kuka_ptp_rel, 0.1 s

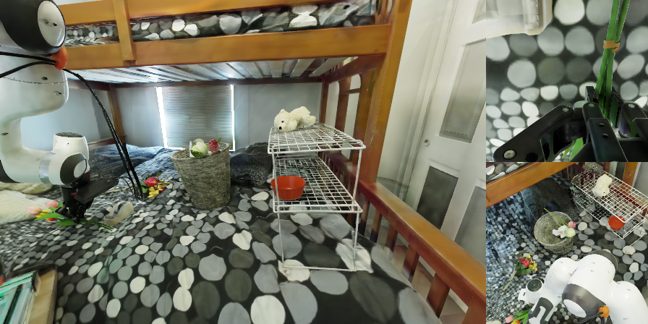R joints 40 32 26 -134 -4 173 -64, 170 519 51, -12 24 -96, -78 -62 -5, 15. Camera 241 -387 476, 61 73 -30, 76 -64 -1

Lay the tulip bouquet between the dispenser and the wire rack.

PTP_REL {A1 -2.75, A2 -2.61, A3 2.06, A4 -2.19, A5 2.37, A6 0.08, A7 -0.07}
GRIP(0.3)
